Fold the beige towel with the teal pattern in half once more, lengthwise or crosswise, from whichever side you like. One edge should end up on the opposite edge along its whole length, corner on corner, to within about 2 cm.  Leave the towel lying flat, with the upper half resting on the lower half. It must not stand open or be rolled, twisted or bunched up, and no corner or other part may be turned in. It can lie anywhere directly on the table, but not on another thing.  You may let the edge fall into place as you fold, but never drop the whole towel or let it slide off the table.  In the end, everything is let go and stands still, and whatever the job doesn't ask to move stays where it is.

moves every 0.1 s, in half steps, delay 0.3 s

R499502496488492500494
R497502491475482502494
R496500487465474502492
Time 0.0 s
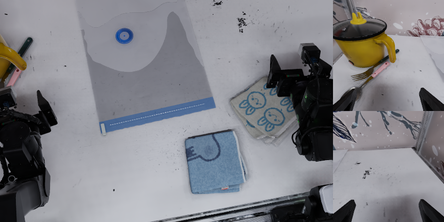C570 R580739375495526596600501505091 L416741346471535589595497532091

R492500486461468503494
R484524477451464502491
R479542466445462501494
R479544458443460502491
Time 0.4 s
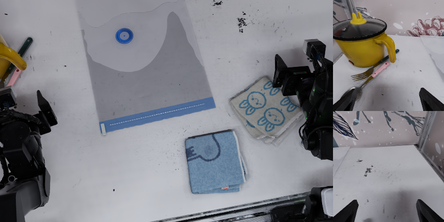C570 R581737375490533594599503510082 L416741346471535589595497532091

R479534456447460503494
R482524454449460503491
R480522454451460504494
R480528450448460505491
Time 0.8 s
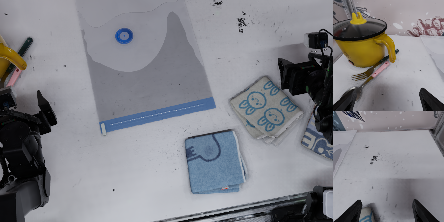C570 R581739374477553581597508523070 L416741346471535589595497532091

R481534446446460505494
R482534442448462505491
R482526442450462508494
R482524442450462508491
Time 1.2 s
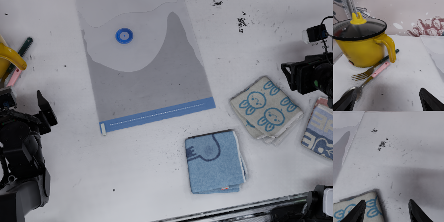C570 R580741371465569564592514535059 L416741346471535589595497532091

R483522444450462508494
R484520442450462510500
R486518441450464510500
R486516441450464510500
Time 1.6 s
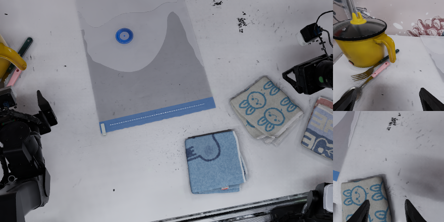C570 R580745367457581541586524545048 L416741346471535589595497532091

R486514441450466510500
R486506449462474510500
R486506449464476510500
R488504451464476510500
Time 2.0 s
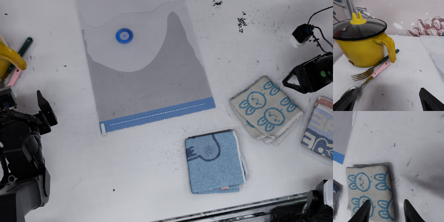C570 R579749364452586516578534552046 L416741346471535589595497532091

R491504458464478508500
R491508458460478507500
R492506454458476507500
R491506456461476505500
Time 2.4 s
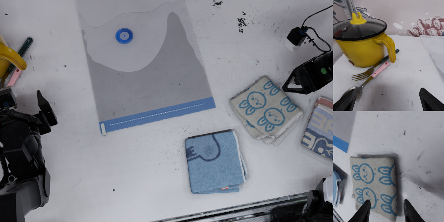C570 R579752361449586498572543554046 L416741346471535589595497532091

R491500458469482505500
R491492458475488504500
R492488464481492505500
R491488470483494505500
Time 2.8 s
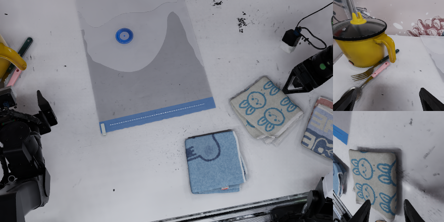C570 R579755360450585483567551554046 L416741346471535589595497532091

R491490472485494505500
R490490474485496505500
R492492476487496504500
R493494481489498504500
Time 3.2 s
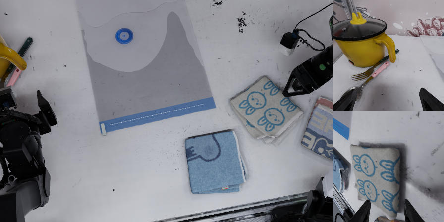C570 R578755359450584479565553554046 L416741346471535589595497532091

R496494487491500503500
R497496493
hold
hold
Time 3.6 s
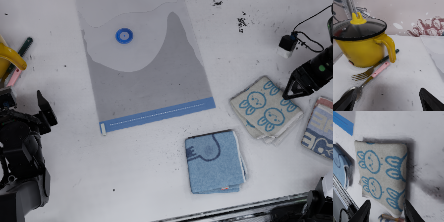C570 R578754356449582474564556553046 L416741346471535589595497532091

hold
hold
hold
R496518513502500500500
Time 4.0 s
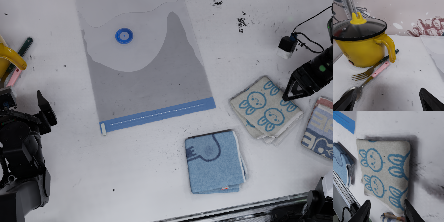C570 R578754355449581472564557552046 L416741346471535589595497532091

R494534523
R496536526502498500500
R498536522
R501532518506500499500
R502524514508502499500
R500520510
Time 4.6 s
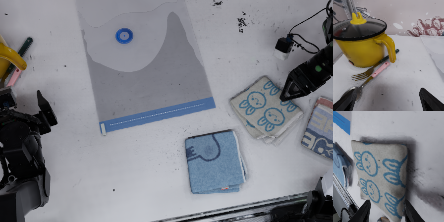C570 R577758356449581470563559551046 L416741346471535589595497532091

R501514506504500501493
R500512502502500500493
R500510500500502500487
R500510500502502500490
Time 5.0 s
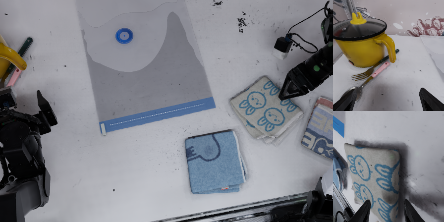C570 R577760358449581472563557553045 L416741346471535589595497532091

R500508500500500500465
R500506498500500500470
R500502500500500500489
R500500500500500500493
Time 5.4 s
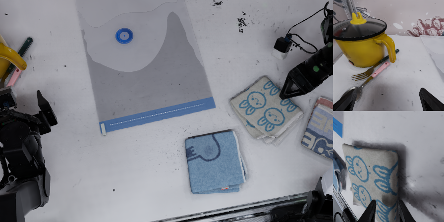C570 R577761358449581472563557553021 L416741346471535589595497532091

R500500498500500500493
R500500498500500500493
R502494500
R503488505
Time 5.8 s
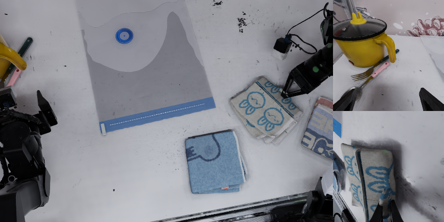C570 R577762359449582472563557553008 L416741346471535589595497532091

R505472505505500493493
R507454507513500484493
R507456507513500486493
R507458505512500488493
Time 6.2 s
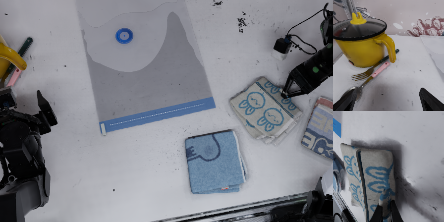C570 R577762358449582472563557553008 L416741346471535589595497532091

R508472503508500491492
R508484499503500492493
R508484499503500492493
R508484499503500492493
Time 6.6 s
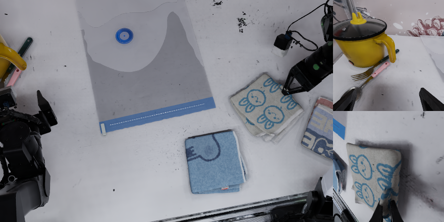C570 R577758359452584476564553555008 L416741346471535589595497532091

R506484499503500494492
R504486499
R502492498
hold
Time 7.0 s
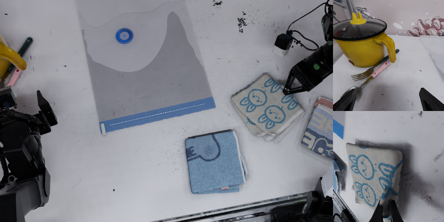C570 R577757359453585476566551555008 L416741346471535589595497532091

hold
hold
hold
hold
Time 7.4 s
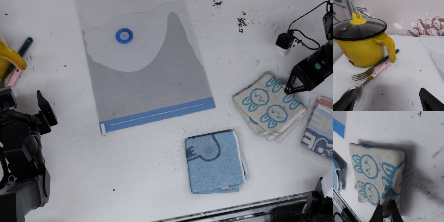C570 R578756359454586477566550556008 L416741346471535589595497532091

hold
R494484497510500490492
R487468492520500479492
R480458484530500469492
R478456486535502463492
R478470486535504461492
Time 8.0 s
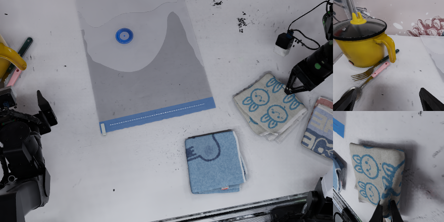C570 R577755359456587478567548556008 L416741346471535589595497532091

R480482488535506459492
R476492486536508457492
R474494485538510458492
R472502487542512458492
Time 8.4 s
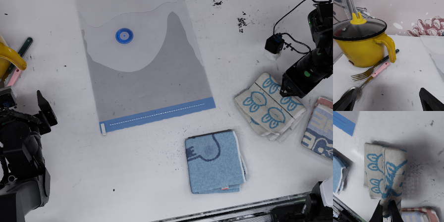C570 R571745353472596492571526565008 L416741346471535589595497532091

R473508491544514459492
R475516494544514459492
R474520500546516459492
R477526504549516462492
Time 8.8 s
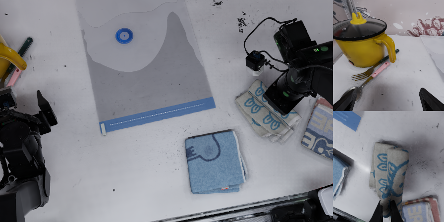C570 R564742345493599507571500570008 L416741346471535589595497532091

R477528504551516462492
R482526509553518464492
R485524514550516468492
R493524519541516475492
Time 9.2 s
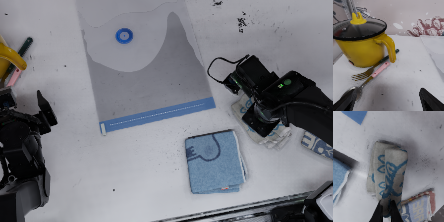C570 R558746339513596523567474570008 L416741346471535589595497532091

R497522520539514476492
R497518518538512480493
R496518513536510480493
R500516514531508483493
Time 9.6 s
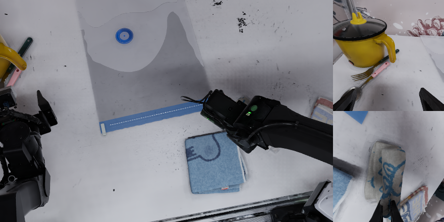C570 R554749336529587539561452562008 L416741346471535589595497532091

R502514514532508481492
R502514513532506479493
R500516510533504475493
R502510511528504480493
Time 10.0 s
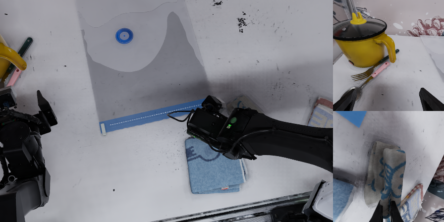C570 R552751336538579548558439555008 L416741346471535589595497532091

R504502513522504488493
R503494517517504495493
R501494516513502496493
R500496514511502496493
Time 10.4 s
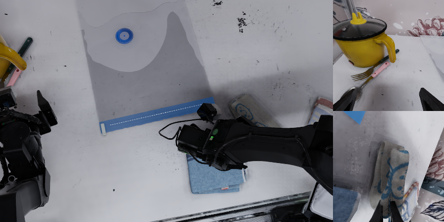C570 R552754335546570555551429548008 L416741346471535589595497532091

R500498514511500496493
R500500510509500495493
R501500508507500497493
R499500504
